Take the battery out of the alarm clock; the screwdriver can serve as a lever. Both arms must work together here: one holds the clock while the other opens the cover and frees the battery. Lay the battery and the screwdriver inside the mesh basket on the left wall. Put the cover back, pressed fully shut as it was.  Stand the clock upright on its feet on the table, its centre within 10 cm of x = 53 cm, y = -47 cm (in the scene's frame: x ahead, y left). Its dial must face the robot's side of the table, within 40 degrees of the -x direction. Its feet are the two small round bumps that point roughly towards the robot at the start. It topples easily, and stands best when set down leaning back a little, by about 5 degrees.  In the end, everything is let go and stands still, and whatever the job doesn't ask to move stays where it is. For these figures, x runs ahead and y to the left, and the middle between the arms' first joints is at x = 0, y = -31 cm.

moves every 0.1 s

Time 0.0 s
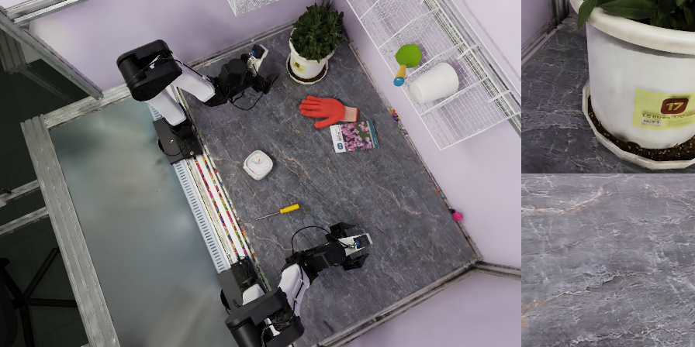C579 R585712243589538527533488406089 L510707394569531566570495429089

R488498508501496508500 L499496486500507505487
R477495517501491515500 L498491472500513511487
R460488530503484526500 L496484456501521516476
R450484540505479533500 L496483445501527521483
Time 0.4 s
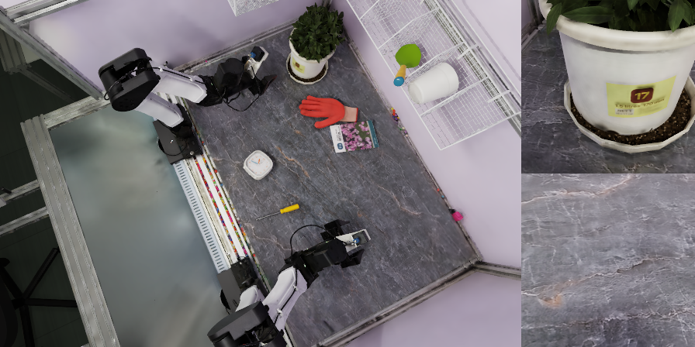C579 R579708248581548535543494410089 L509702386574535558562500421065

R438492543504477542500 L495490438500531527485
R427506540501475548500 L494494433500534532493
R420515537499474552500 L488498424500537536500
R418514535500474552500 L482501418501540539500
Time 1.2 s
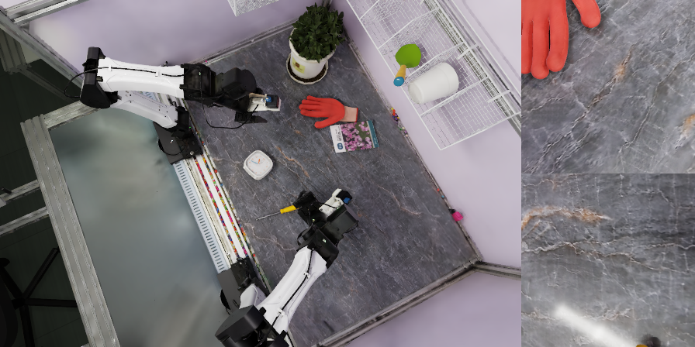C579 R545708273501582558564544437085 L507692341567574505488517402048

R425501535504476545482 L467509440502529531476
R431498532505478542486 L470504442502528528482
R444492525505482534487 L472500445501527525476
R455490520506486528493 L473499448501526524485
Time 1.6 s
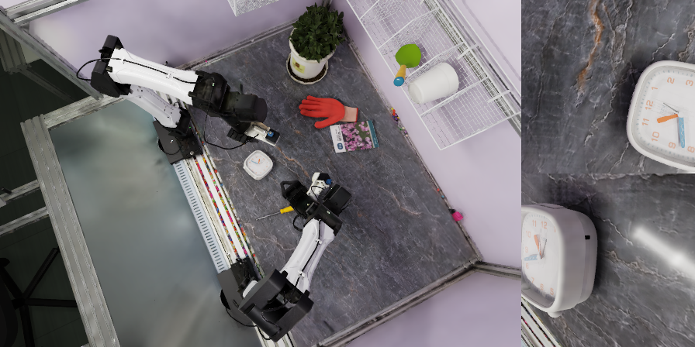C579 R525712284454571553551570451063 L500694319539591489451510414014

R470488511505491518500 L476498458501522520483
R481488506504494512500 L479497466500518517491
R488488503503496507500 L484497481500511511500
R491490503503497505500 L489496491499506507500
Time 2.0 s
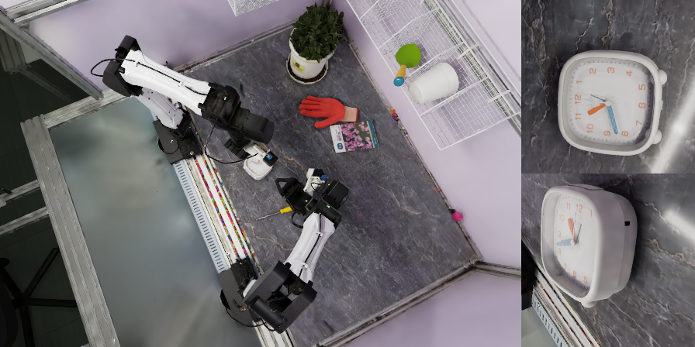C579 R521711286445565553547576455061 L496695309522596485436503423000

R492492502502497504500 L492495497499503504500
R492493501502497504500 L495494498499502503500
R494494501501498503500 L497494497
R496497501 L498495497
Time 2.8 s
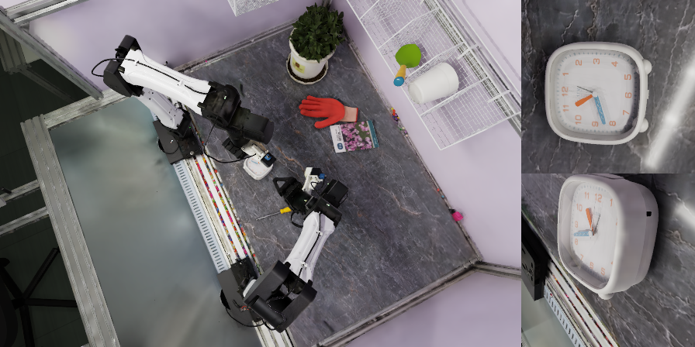C579 R519709286442562553545578457061 L494693308519597483434500425000

hold
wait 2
L501515502
L501530505
L500549507
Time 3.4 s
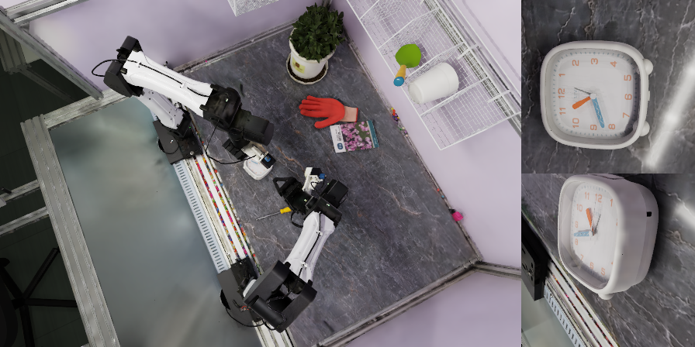C579 R519709286442562553545578457061 L494699309517597484434499425000

L501557510
L505552508499501496500
L509545506498501495500
L511534502498501494500
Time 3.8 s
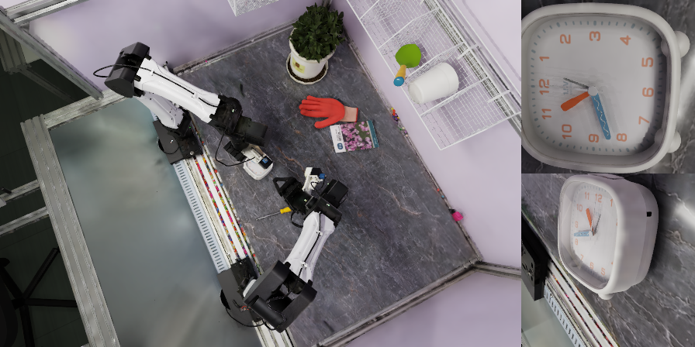C579 R519709286442562553545578457061 L492714312515598485434498425000

L510526500498501495500
R497508509503498505500 L507520499498501496500
R494516517506496509500 L504519500498500497500
R490524526509495514500 L499517502
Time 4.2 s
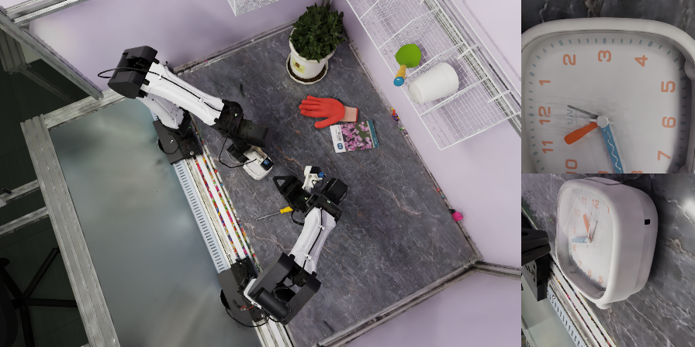C579 R518713288438558552541581458061 L494720312518597483433499426000

R487525531512494516500 L494515503
R486519531514494514500 L491513504
R486512531514495512500 L489511504
R486505525512497509500 L492508504
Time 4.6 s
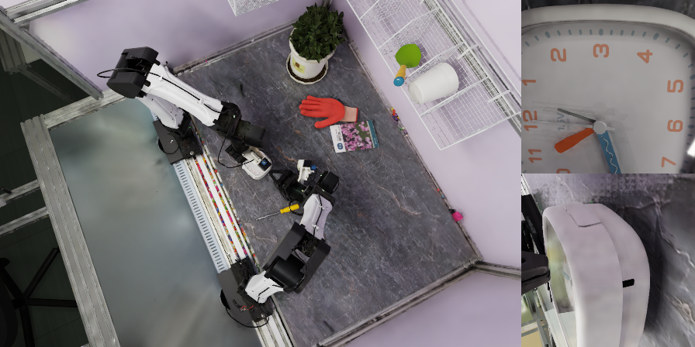C579 R513722296427545552531589466061 L492723312518597482433499426000

R487501521509498506500 L494507504
R487501517506500504500 L496505503
R486503514504500504500 L497505503
R484506511502501504500 L497505503
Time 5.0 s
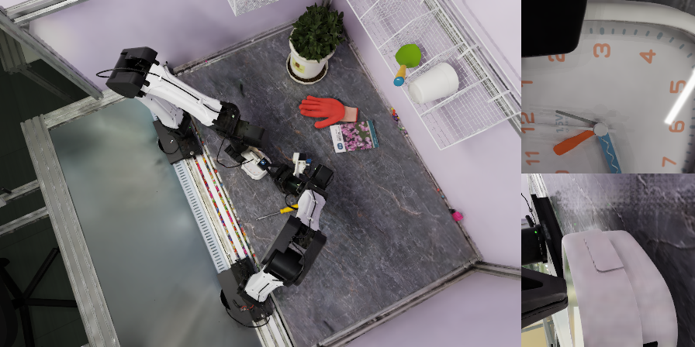C579 R510723302426540554530592473061 L491724312518597482433499426000

R484509509500501504500 L496505503
R489507505499501503495 L497504502
R494504503500501502495 L499502501
R497503500
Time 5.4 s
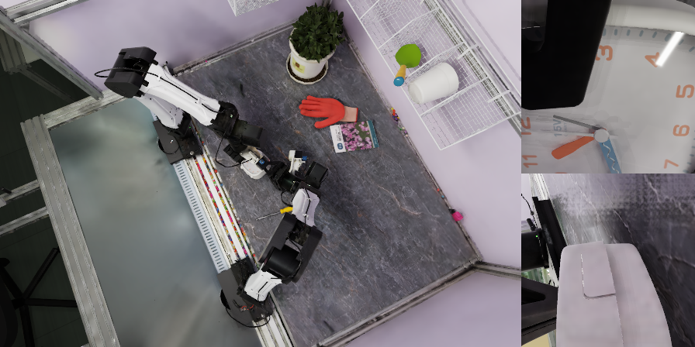C579 R507724305426539554529592473056 L491724313519597482433499426000

R497504498
R497504496
R496504496
R497503496499500502487
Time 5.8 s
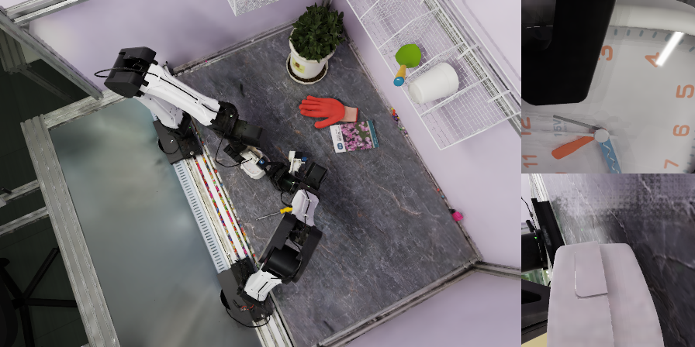C579 R507725304426539554528592472053 L491724313519596482433499426000

R498501498499500502487
R498500499500499501493
hold
hold
hold
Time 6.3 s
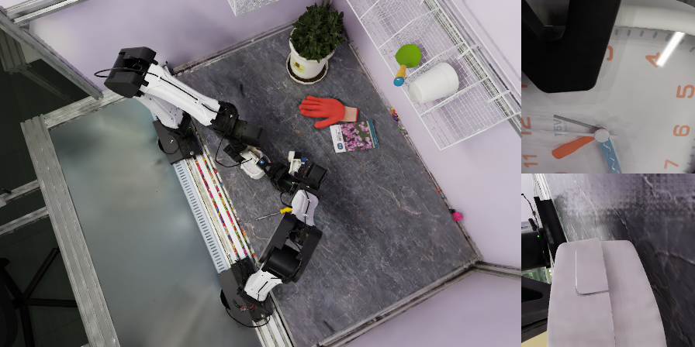C579 R506725304425538554527592473044 L491724313519596482433499426000

R500499499499500500483
R500498500499500500483
R500497500499500499470 L498496502
R500496500499500499470 L497491503
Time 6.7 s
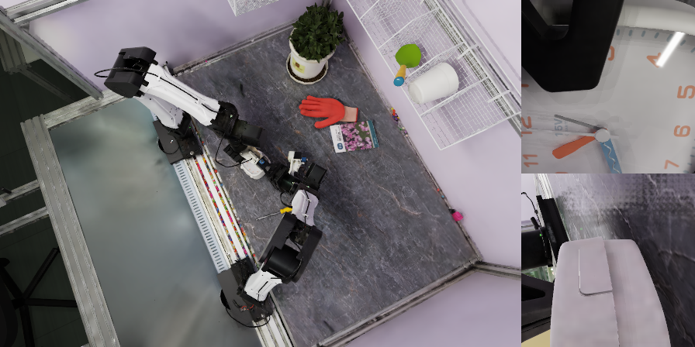C579 R506724304425537554526593473041 L491724313519596482433499426000

R501496500499500499461 L496486504
R501496500499500499461 L496482504
R501496501500500498461 L498482502
R502496502 L500484501
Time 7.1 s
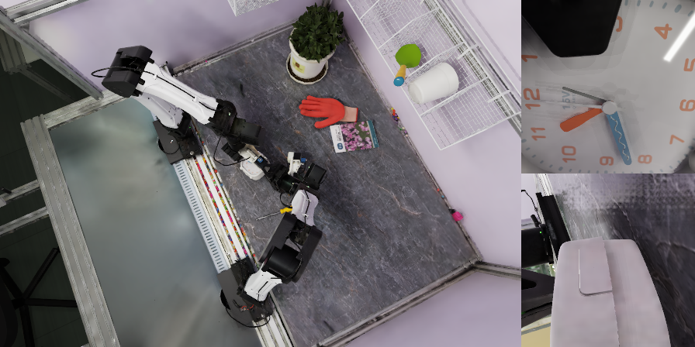C579 R505724303424537553525593471041 L489723314517597483434499425000

R502496502 L503486500
R502496503 L504486499
R502496503 L505486498
R503496502 L506486498500501497500
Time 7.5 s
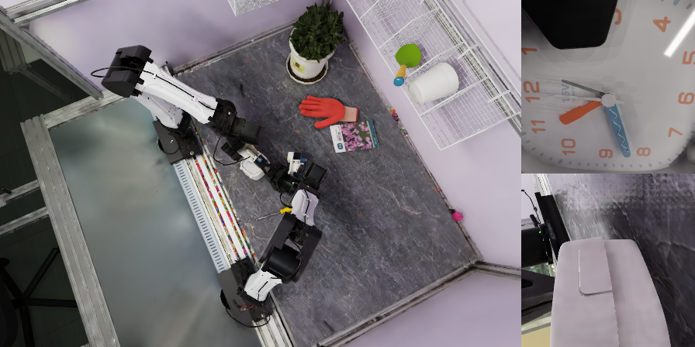C579 R505724303424537553525592471041 L488723314517597483434498425000

R503496502 L505488498
R502496502 L503493499
R503497502 L500498500
R503497502
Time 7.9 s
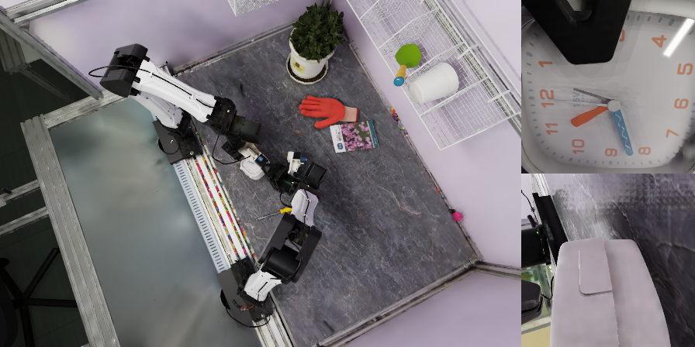C579 R506724303425539553527592471041 L490720314519597483434500425000

R502497502
R502497501
R502498501
R501498501
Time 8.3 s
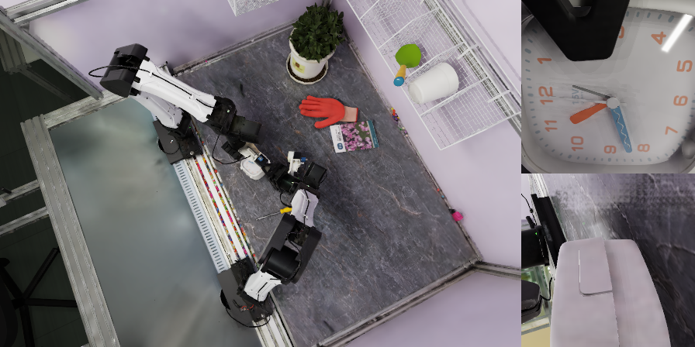C579 R506724303425539553527592471041 L490720314519597483434500425000

R501498501
R501498501
R501498501
R500498501
R500498501
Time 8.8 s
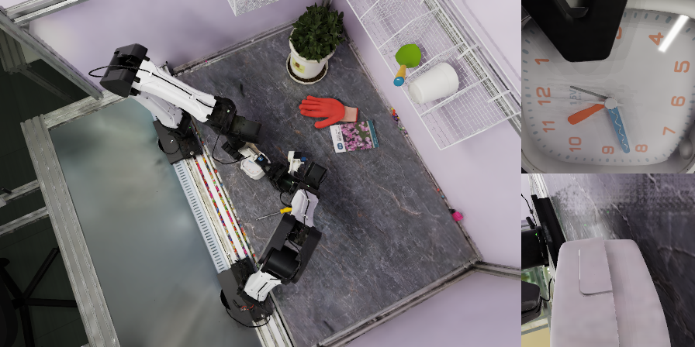C579 R506724304425539554528592472041 L490720314519597483434500425000

R500498500
R500498500
hold
R499498500
R500490497 L497487502
R502481494 L495475505
R504476495508499495490 L493462509499501500500
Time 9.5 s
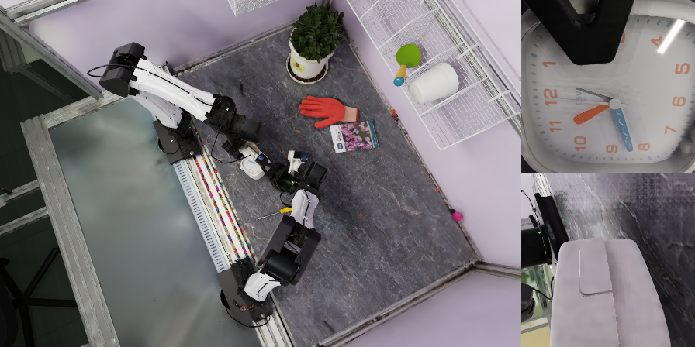C579 R506721303425539554529592473041 L491715314521596483433501425000

R508476498515499489490 L490456514499502500500
R512482504527498477490 L491462520498503500500
R514491508536498468490 L492469522497505500500
R517496514544498459490 L493480519497507501515
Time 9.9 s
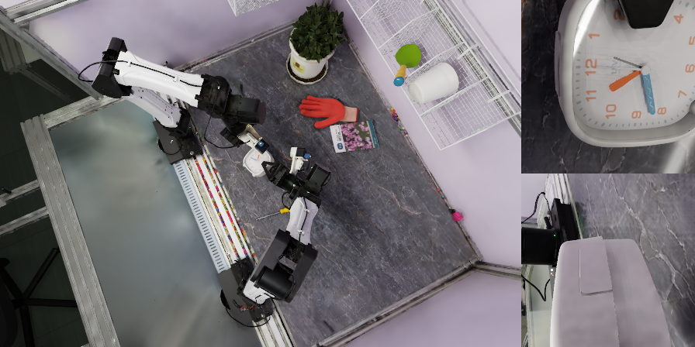C579 R508714304431537562547588499041 L492702321526595482433504425002

R522495520550498453490 L495485513496508500515
R526490525554498449490 L496488509496509499529
R527486527556498446490 L498489508495508499518
R527484526555498442490 L500488508495508498527
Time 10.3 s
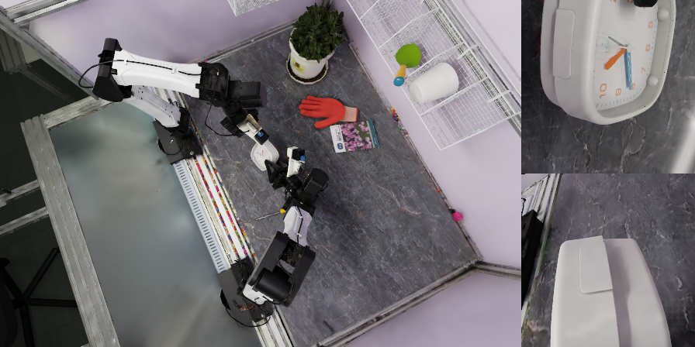C579 R512713309441531575574558534041 L493699326526594480430504429031

R527488523553498440490 L501487507495507497518
R525496520548500437490 L504486510494508497514
R524503517543501436490 L507485513493509496505
R522506514538504433490 L514486515492511494500
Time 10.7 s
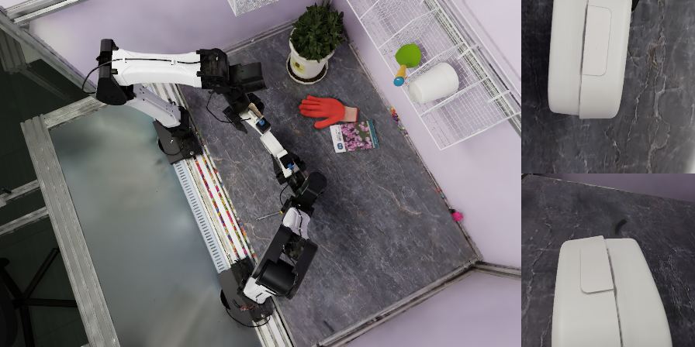C579 R518708315452518586583478551041 L497693332532592476427507432053

R520507512535505431490 L518488514491514493500
R519510510532508430490 L519494509491515492500
R518513510529509429490 L520497505491514492500
R516514509527510429490 L520502500491513492500
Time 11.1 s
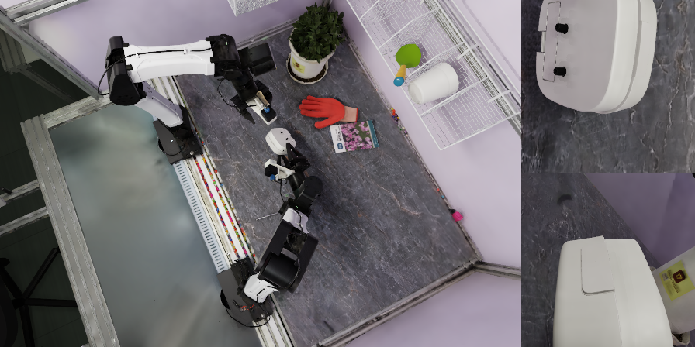C579 R523708318466515593548418531041 L503692338534588468421508439053

R516512509527511430490 L524503499491512491500
R516510507525511436490 L525505498491511491500
R515508506523511443490 L526506498492510490500
R512504504519509454490 L526507497492509490500
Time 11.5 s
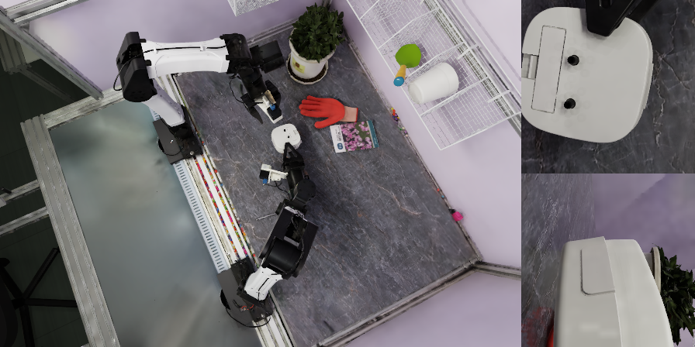C579 R526712321476509597494401508041 L511696339536584460416510446053

R509501502516508463490 L527507498492508490500
R507499501511507476490 L527508498492508491500
R505499501508506486490 L527508498492507491500
R504501500505506493490 L526507498492507491500
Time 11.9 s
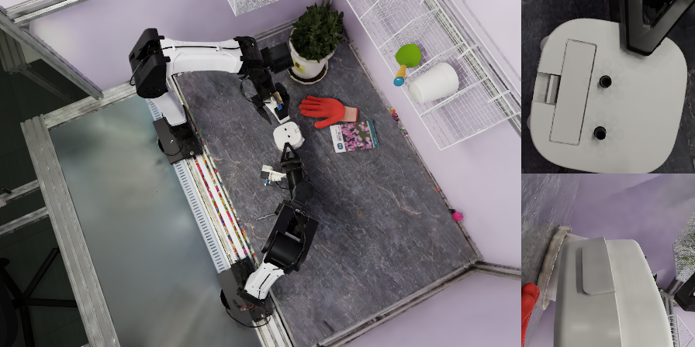C579 R527711321479504598470405498041 L518700340539580454414514451053

R504504500503505497490 L524506498492507491500
R503506500502505499490 L517502498493505493500
R503507500502505499490 L510499498494504495500
R503506500501504500490 L504496497495502496500
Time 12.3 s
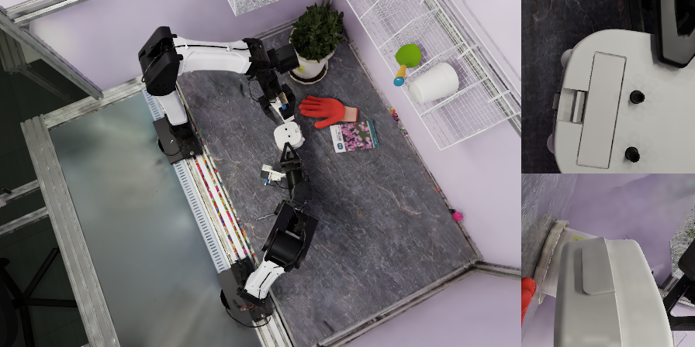C579 R527711321481503598468405497041 L523702340540577451413517455053

R502503499501503500490 L502496497495501497500
R502499499 L500498497495501499500
L499498497495501500500
L498499497496501500500
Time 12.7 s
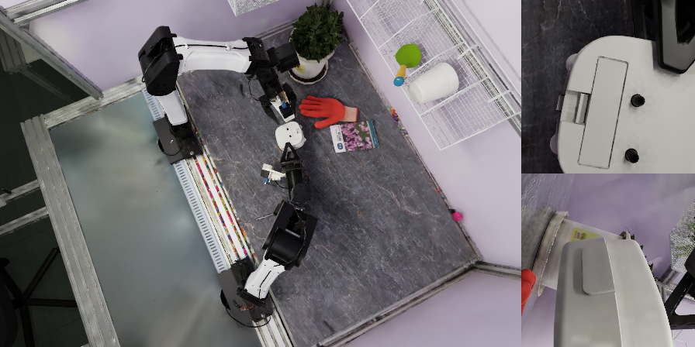C579 R528711322484502599467406496041 L524701340542575449413519455053

R499502499 L498500497497501501500
R499502499 L498501498
R499502500 L498502499
L498502500
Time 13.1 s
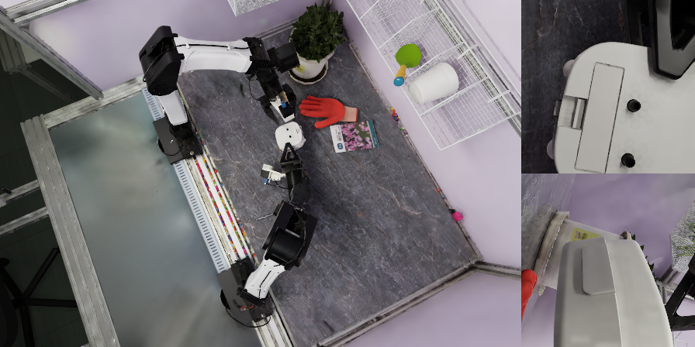C579 R528711321484502599467406497041 L524701340542574447412517455053

hold
hold
hold
hold
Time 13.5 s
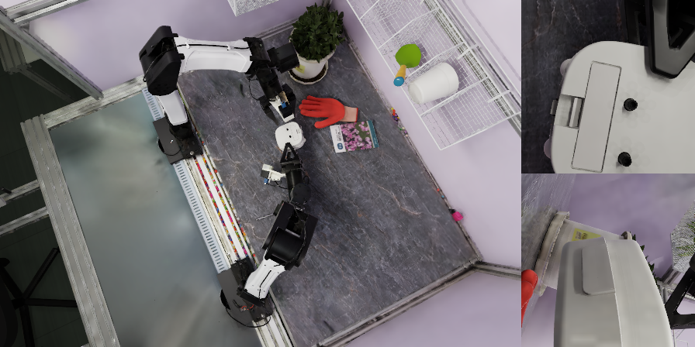C579 R528712321484502599467406497041 L524701340541574447412517455053

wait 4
L506500488501498498500
L512500476501496496500
L516501470501495495500
L516501469502494495500
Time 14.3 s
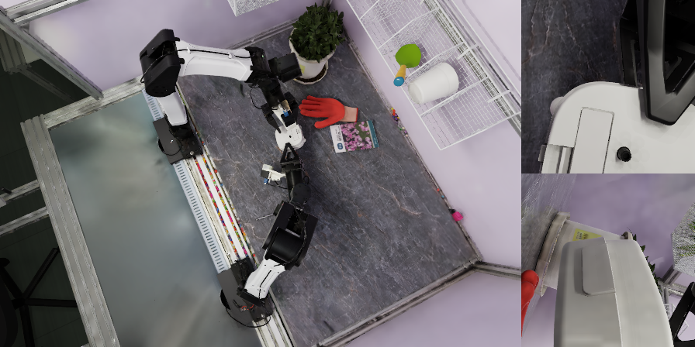C579 R528712321484502599468405497041 L526702332542573446412517456053

L516502484502493494500
L514505494503493495500
L509504501502494496500
L506502502502495497500
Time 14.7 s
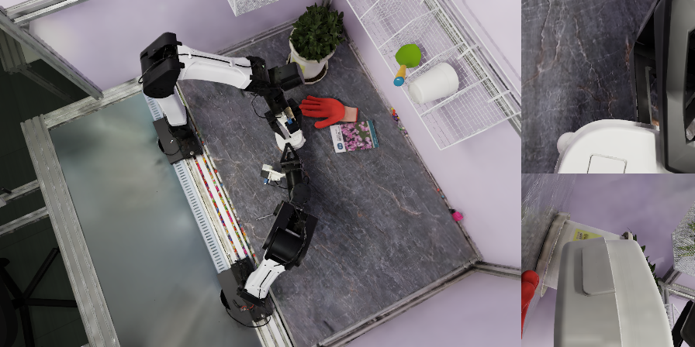C579 R528712321484502599468405497041 L530704329546572448414521452053

L503502502502497498500
L501502501502497499500
L500503501502498499500
L499503500502498499500
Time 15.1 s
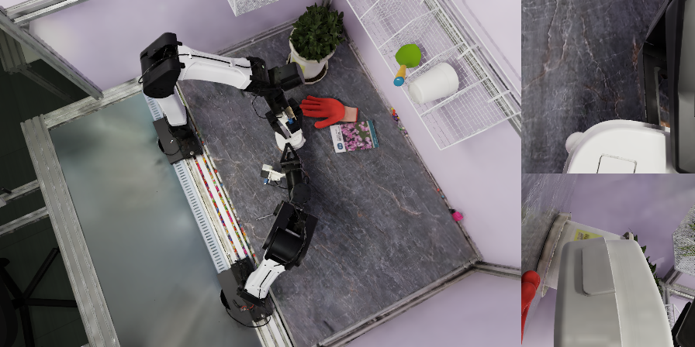C579 R528712321484502599468405497041 L531704329547572449415521451053

hold
hold
L501495500
L501496500
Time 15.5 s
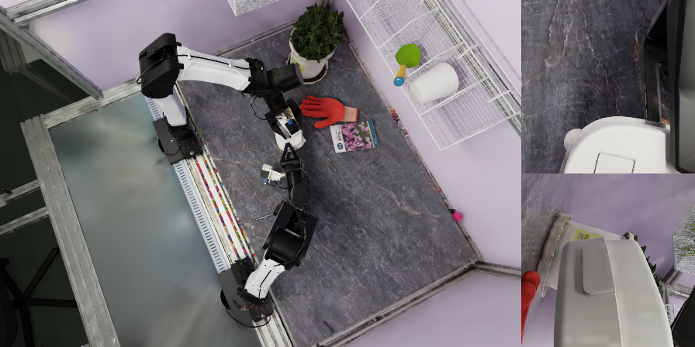C579 R528712321484502599468405497041 L530704329549572451416523450053

hold
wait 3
L500503499
L501505499
L502507499
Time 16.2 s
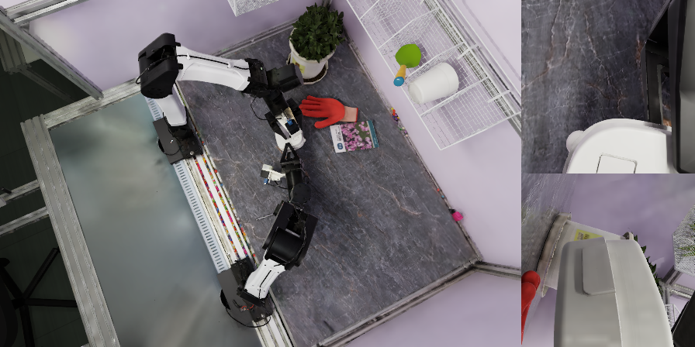C579 R528712321484502599468405497041 L531704329549572451416523451053

L503508500
L503508500
L502508500
L501508500500500502495
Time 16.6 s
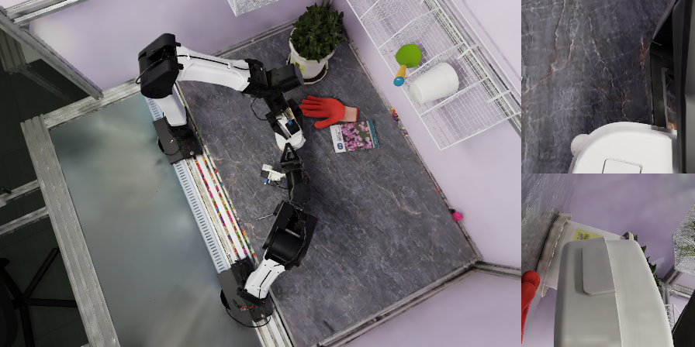C579 R528712321484502599468405497041 L531704329550571451417525451052

L500509500500500503495
L500508500500500503495
L500508500500500503495
L500508500499500503495
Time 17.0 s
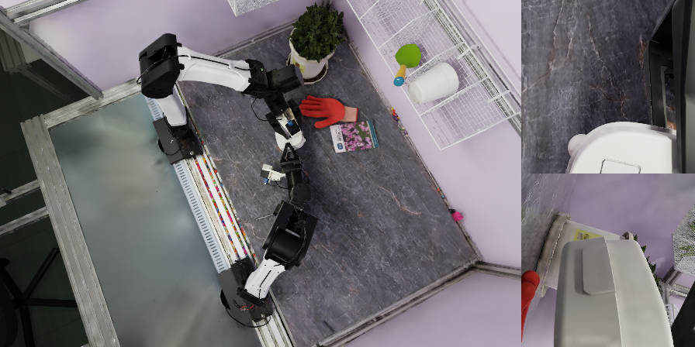C579 R528712321484502599468405497041 L531705329549572451416524451045

L500506501500500502495
L500503500500500501495
L500500500500500500495
L500499500500500500495
